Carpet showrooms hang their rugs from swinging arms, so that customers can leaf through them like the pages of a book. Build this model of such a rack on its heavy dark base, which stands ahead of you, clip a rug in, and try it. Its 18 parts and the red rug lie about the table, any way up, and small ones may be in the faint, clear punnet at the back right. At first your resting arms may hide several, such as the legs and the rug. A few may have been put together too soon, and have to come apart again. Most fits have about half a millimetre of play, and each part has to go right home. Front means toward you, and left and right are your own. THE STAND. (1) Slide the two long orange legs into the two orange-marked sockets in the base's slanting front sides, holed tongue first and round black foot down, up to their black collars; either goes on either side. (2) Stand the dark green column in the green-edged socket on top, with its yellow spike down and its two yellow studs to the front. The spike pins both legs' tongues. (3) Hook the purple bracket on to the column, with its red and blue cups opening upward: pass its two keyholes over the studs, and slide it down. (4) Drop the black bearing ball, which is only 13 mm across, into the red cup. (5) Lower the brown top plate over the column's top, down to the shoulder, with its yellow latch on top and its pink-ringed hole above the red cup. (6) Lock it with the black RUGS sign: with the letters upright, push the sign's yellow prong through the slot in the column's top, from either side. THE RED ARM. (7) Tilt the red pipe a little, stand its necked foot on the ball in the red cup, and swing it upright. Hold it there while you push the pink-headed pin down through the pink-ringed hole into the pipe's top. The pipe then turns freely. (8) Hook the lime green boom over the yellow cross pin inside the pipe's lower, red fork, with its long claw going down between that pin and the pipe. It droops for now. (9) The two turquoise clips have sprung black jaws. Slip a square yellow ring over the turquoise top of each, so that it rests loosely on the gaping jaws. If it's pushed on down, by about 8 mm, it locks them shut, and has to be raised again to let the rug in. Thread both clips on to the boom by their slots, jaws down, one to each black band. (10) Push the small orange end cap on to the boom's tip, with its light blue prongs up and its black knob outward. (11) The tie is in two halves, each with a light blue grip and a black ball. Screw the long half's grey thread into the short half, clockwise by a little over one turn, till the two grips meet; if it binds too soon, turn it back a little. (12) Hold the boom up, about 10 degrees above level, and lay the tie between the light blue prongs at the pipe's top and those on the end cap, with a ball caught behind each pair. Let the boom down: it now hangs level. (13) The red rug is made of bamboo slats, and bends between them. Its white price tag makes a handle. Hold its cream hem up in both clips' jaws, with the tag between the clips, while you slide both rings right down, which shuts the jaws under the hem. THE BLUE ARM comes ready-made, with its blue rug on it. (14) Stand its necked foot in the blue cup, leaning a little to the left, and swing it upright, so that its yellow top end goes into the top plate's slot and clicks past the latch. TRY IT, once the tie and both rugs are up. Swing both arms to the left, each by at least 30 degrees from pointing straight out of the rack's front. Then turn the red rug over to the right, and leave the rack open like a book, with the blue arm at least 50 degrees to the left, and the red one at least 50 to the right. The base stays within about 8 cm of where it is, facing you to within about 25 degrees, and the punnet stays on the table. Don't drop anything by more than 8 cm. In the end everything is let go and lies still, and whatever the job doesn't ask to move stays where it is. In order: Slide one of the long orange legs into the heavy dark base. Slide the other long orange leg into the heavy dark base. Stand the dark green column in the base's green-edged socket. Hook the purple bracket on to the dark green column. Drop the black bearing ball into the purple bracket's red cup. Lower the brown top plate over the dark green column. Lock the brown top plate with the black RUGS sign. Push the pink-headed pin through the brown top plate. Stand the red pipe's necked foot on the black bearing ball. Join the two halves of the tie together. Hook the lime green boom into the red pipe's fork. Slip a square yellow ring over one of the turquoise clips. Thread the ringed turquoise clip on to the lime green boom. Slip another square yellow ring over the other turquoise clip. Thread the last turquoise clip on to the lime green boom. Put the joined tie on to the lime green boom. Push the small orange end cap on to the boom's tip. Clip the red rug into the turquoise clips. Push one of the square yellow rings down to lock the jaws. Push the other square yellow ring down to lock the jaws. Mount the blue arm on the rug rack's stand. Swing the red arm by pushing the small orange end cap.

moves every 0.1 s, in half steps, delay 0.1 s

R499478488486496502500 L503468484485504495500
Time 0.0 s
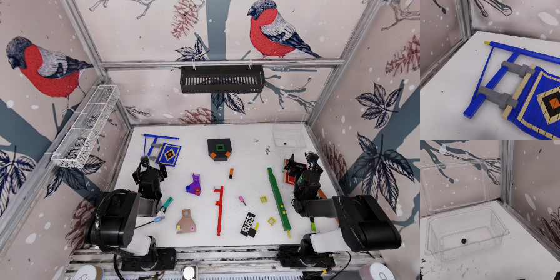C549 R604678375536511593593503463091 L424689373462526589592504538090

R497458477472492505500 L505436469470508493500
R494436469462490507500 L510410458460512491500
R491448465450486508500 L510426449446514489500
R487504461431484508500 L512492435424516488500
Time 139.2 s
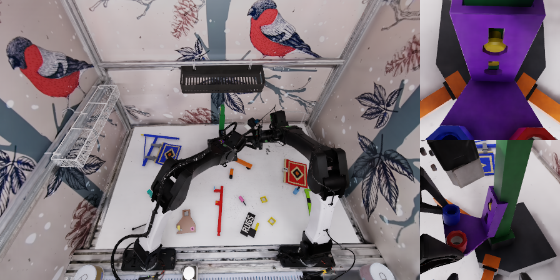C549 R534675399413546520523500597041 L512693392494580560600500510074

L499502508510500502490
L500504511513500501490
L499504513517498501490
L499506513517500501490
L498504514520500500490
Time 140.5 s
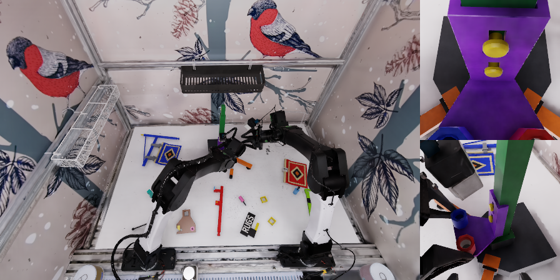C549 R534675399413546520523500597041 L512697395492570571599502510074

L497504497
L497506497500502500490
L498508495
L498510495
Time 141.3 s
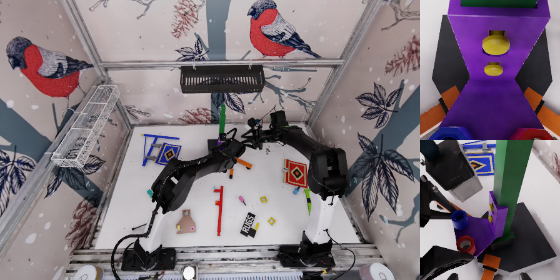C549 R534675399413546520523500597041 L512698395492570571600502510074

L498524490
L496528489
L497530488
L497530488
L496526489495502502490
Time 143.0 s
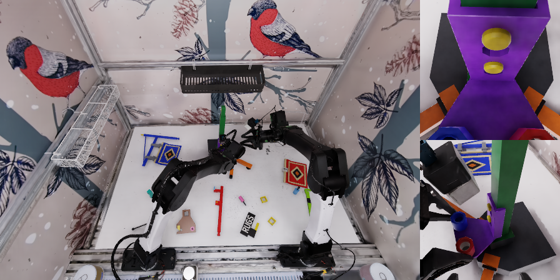C549 R535675400414547521525501597041 L512699394492569572600501510074

R587530526478544481500 L498504499497500501517
R586526523478546481500 L496504498497500501516
R585520521478546481500 L496504500
R584516518478548481500 L497492488
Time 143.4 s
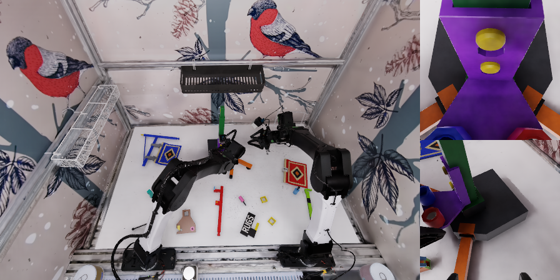C549 R547681405424556532544508590041 L512699394493569572600501509089

R587514517478548481500 L498480475
R588512518478548481500 L501460454
R588512518478548481500 L500438441
R589510521478548481500 L504430451
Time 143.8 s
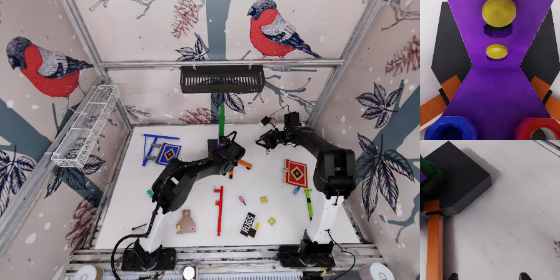C549 R560686408438567540563513576041 L511701391491571569600504509089

R590508525480548480500 L502432472507498494500
R591514526480548480500 L492452490508494497500
R592526524476550480500 L488470492504494500500
R593538522473550481496 L489472495504494500500
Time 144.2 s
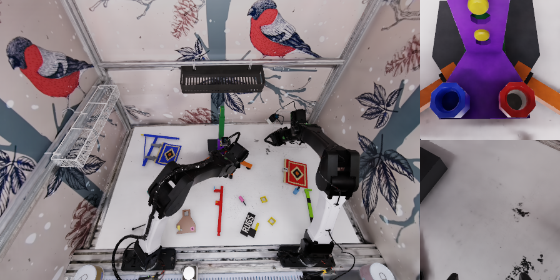C549 R573687413454575547580512559041 L513696387493571570600503506089

R594542520471550481500 L490470498505494498500
R593540518471550481500 L492468499505496498500
R594536516471550481500 L496472500505496498500
R567528508480536487500 L498484499
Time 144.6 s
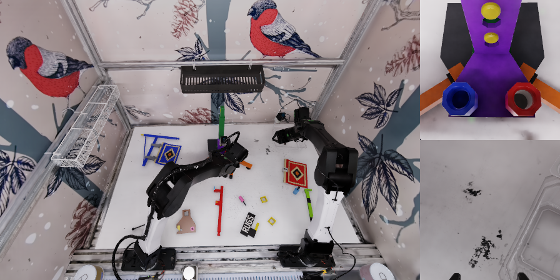C549 R586691417472584546592510538038 L512694386492570571600503509089

R564526505480534487500
R559526500482532487500
R560522507482532485500
R546520501485524489500 L504502502
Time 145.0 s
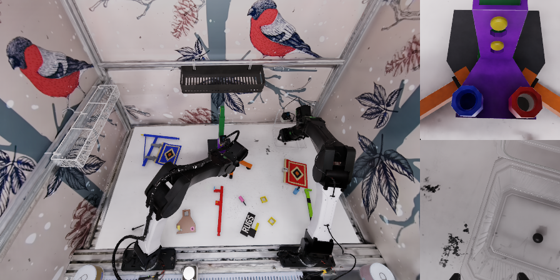C549 R595694419484589543597506523038 L511692386491570571599503510089

R540518498486522492500 L504502500
R537518497488520492500 L504502502
R535516500488518492500
R535514500490518493500
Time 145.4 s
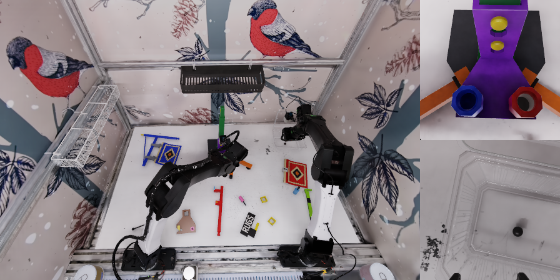C549 R600696420491591540599504514038 L511692386491570571599503510089

R531514499490516493500
R529514498490516493500
R529514498492514494500
R527514499492514494500
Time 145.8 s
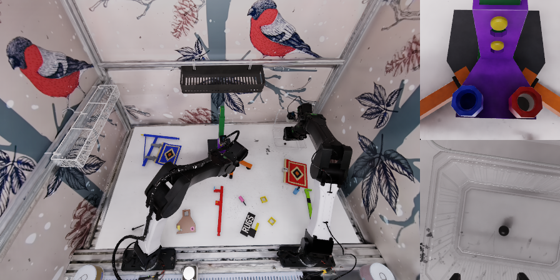C549 R603697421495592538600502508038 L511692386491570571599503510089

R522512495492510494500
R517510497494508495500
R511508494495506496500 L503504499
R511508496497506497500 L501504498
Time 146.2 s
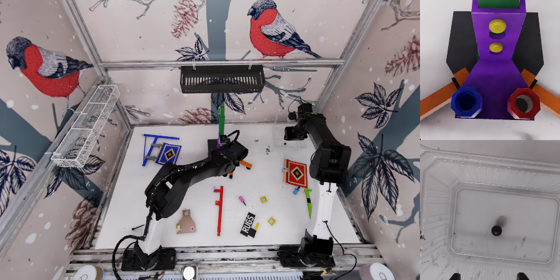C549 R605698422497593536600501505038 L511692387491569572599502510089

R511508496497506497500 L501504498
R508508497497504497500 L501504498
R508508497 L501504498
R506506496 L501504498
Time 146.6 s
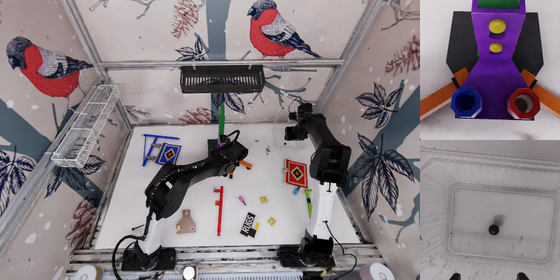C549 R605698421498593536600500504038 L511691387491569572599502510089

R503506497 L500504500
R502506496 L500504500
R501506498 L500504500
R499504497 L500504500
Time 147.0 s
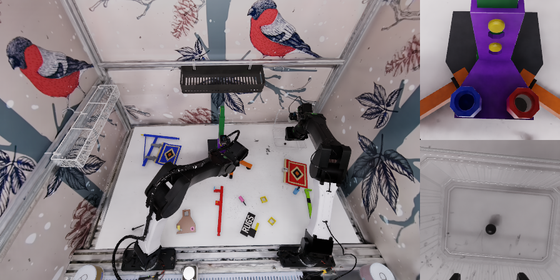C549 R606698421499594535600499503038 L512691387491569572599502510089

L500504500
hold
hold
hold
